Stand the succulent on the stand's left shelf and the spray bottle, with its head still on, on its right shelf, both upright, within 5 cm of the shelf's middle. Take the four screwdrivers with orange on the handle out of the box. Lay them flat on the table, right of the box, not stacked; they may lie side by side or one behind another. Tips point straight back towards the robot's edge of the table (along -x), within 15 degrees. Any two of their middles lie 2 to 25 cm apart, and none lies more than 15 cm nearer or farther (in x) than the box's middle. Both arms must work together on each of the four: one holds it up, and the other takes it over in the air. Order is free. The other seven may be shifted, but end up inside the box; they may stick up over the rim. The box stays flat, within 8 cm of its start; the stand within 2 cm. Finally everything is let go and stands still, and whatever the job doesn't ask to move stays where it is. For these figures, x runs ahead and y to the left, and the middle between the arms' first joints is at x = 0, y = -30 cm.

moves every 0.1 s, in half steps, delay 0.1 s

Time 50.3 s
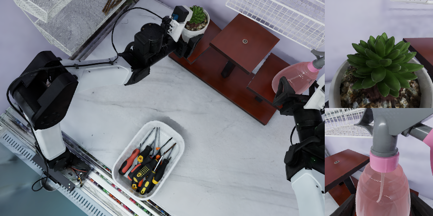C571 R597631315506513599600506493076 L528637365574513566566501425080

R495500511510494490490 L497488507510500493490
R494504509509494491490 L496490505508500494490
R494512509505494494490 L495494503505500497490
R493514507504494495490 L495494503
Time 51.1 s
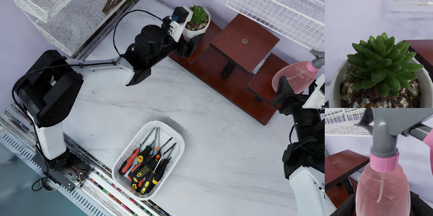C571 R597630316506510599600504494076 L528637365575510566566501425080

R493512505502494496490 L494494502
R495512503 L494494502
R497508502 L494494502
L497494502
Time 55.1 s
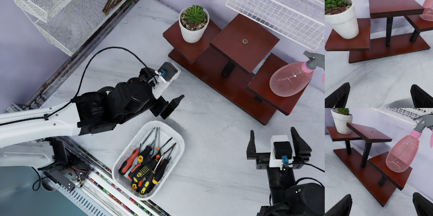C571 R573638278506515599589454502090 L510639308563556554562504422091

R415516425485500410500 L437546346454484557500
R420524422481502411500 L434560351451482559500
R425528421481504411500 L425600374445480568500
R426534420479506412500 L420624387439480573500
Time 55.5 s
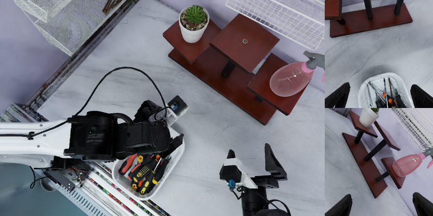C571 R556639265508515599561421507090 L508642281549579537561499421091

R431532426481504418500 L419630413444480569500
R439526435483504424500 L427620424448482561500
R456518452488504442500 L445586446464486545500
R470514468492502457500 L457558464477490533500
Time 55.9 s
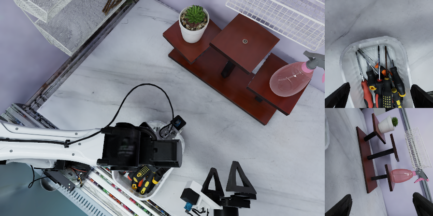C571 R540641255507515599527405512090 L500661270521596516567498426091

R493512483493504473500 L468534479487492524500
R505508489496506483500 L472520488494494516500
R507504493499504491500 L475514493498496514500
R503502493 L476512497499496513500
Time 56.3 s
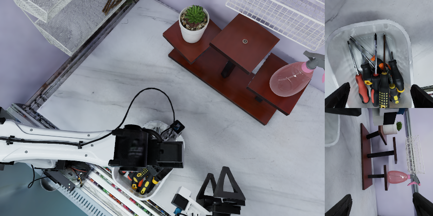C571 R539643254510516598517403514090 L499663268517598511568496427091

R499500496 L477512499502498513500
L477512499502498513500
R498496497 L480512499501498512500
R498498497 L486508500501498509500
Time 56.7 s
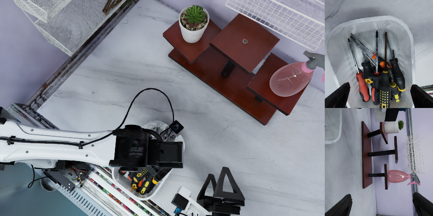C571 R539643253511516598516402515090 L498664268514598511569498428091

L491504501
L496502501
hold
hold
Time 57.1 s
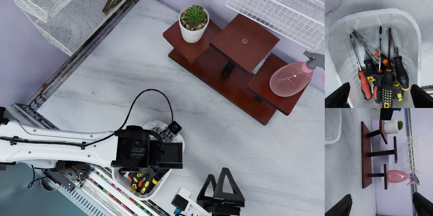C571 R539643253511516598516402514090 L496665267511599511570500428091

hold
hold
L501498502502500499460
L501498502502500499460
L503498500502500499460
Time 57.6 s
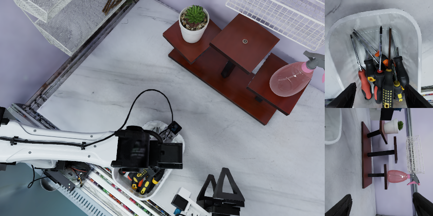C571 R539643253510516598516402514090 L496665268511599511570501428052

L503500500500500500465
L502500499499500498475
L503498500499500498492
hold
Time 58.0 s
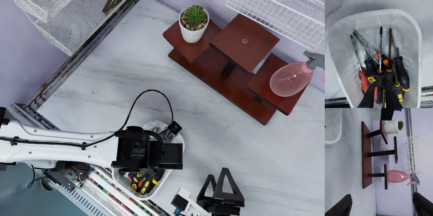C571 R539643253510516598516402515090 L496665268511599512570501428018

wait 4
L509514499499502496500
L516528498500502493500
L513554501499504496500
L507574503
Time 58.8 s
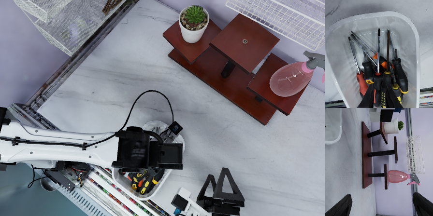C571 R539643253510516598516402515090 L498667268514598512570499428018

L502570503
L502556503498502501500
L506540505
L507536507
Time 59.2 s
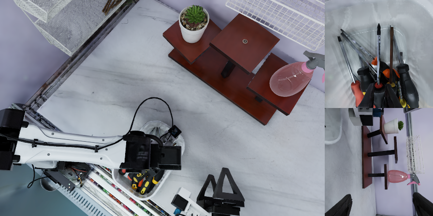C571 R539643253510516598516402515090 L498676268513598512569500427018

L502538506
L496538505500502503500
L495530503
L492526503499502506500
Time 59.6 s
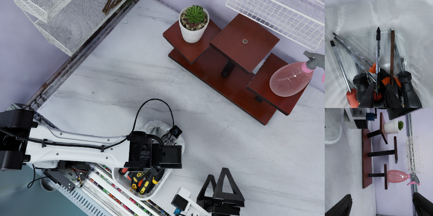C571 R539643253510516598516402515090 L499680268514598512569499427018

L490520503499502506500
L488518501499502506500
L487516502499502506500
L487514502499502506500
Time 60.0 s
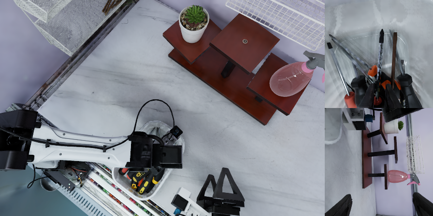C571 R539643253510516598516402515090 L499681268514598512568499427018

L487514502499502506500
L487514502499502506500
L488512501499500506500
L490510500499500506500
L492506499
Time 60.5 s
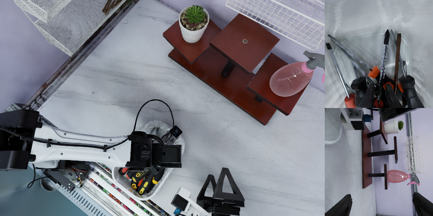C571 R539643253510516598516402515090 L499682269513598512568500427018

L493504497
L493504497
L494504499
L494504499
L494504499
L494504499
L494502499
L493502500
L494502499
L494502499
L494502499
L494502499
L494502499
L494502499
L494502499
L496502501
R501498502500500500461 L496502501500500503482
R501498502500500500461 L496502501500500503482
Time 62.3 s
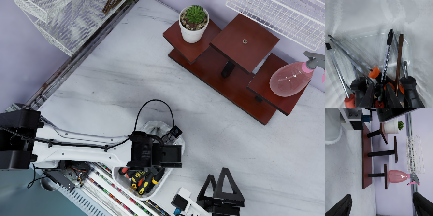C571 R539643253510516598516402515072 L498683269512599512568501427006

R501498502500500500480 L500500500500500500495
L506496501
L506496501
L506496501
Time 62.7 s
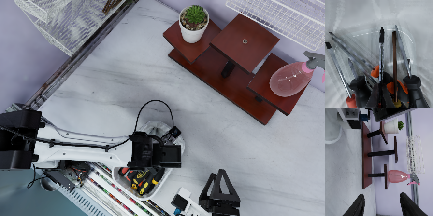C571 R539643253510516598516402515052 L497683269511599511568501427005

L506496501
L506498501
L498488501500500500496
L490478503500500503496
L482452503499500506496
L477426502499500508496
L509378499495504496496
L545344495492508481496
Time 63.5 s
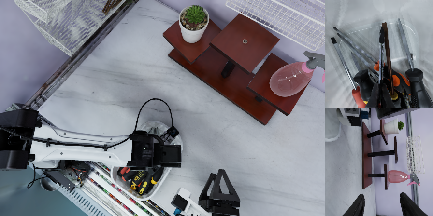C571 R539643253510516598516402515052 L493678268502599510568506427005

L590354492481532467496
L609382491469556460496
R491488509505508494500 L615418492466574463496
R484478516510514490500 L622436489465584464496
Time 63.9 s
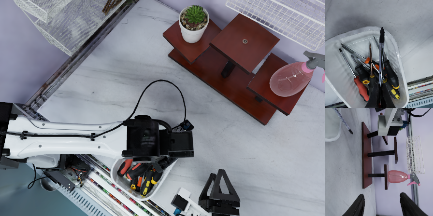C571 R539643253511516598516402514052 L506659269516599496554487417005

R449484529507514478500 L632442485465590461496
R428492536504514468500 L632436482464592457496
R419498538502512464500 L626434487468586454496
R428500536503512463500 L615434492473580455496
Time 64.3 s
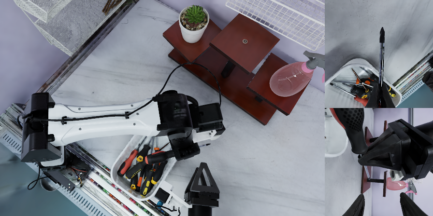C571 R524647259510519598501402519052 L526655269521593470517466407005

R454492525505510472500 L591444494483564458496
R468492518504506478500 L572452498492548464496
R489492505504506488500 L538462495495532472496
R497496500503504490500 L527464496498520477496
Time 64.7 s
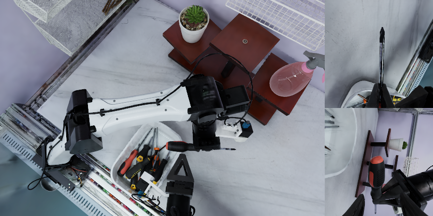C571 R516647263513517598490402518052 L537652269523588458490460409005

R502500496500504493500 L518468497499512481496
R502504496500504493500 L522468499499506481496
R500506497498502494500 L526468502499504481496
R500506497498502494500 L528468502501504480496
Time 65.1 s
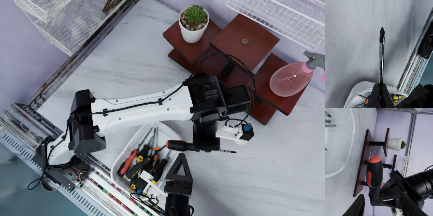C571 R516646263514516598489402517052 L536652269521588457486459410005

R500506497 L524470503500502483496
R500506497 L518480502501502487496
R502504499 L511488502500500493496
L507492503
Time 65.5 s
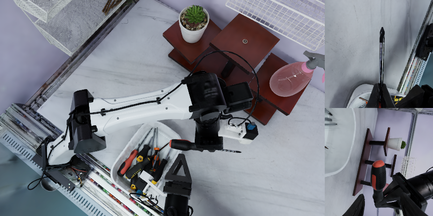C571 R516646263515516598488402518052 L539649269526586456483459410005

L504494502
hold
hold
hold
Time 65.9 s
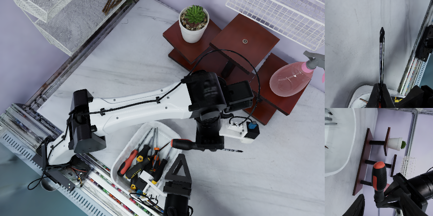C571 R516646263515516598487402518052 L539648269527586456482459410005

R500502510501498502500
R501502519502496503500
R503504532
R506502543503496505500
R502498545503496505500
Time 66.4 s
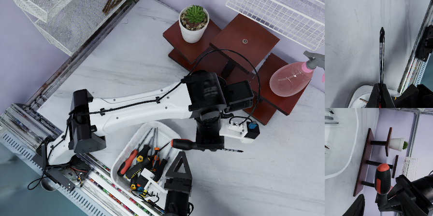C571 R518649266516517597487403519052 L539648269527586456482460410005

R500492544505496504500
R499490540505496504500
R501492539
R500494532
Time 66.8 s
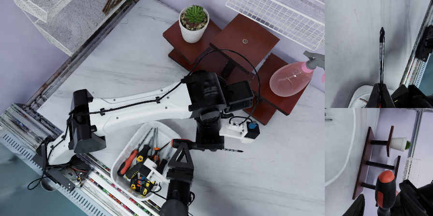C571 R519650272516517597487403519052 L539648269527586456482460410005

R500494524501498502500
R499492516
R497492510
R500498507
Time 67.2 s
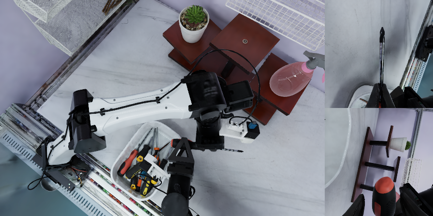C571 R519649274516516597488402518052 L539648269527586456482460410005

R501500504
R501500504
R501500504
hold
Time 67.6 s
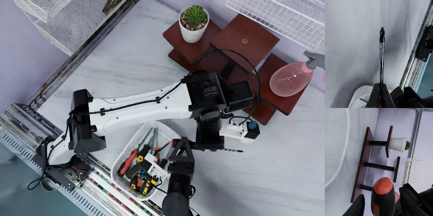C571 R519649275516516597488402518052 L539648269527586456482460410005

hold
hold
hold
R500502500500500500460
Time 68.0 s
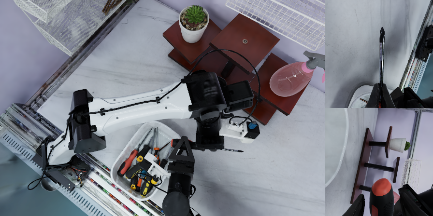C571 R519649275515516597488402518052 L539648269527586456482460410005

R500502500500500500460
R500500500500500500468
R500500500500500500470
R500500500500500500470
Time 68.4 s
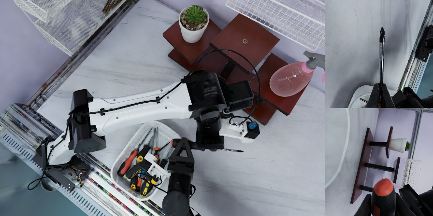C571 R519650275515517597488402519030 L539648269527586456483460410005

R500500500500500500470
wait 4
L500500500500500500514
L500500500500500500510
L500500500500500500507
R500496500
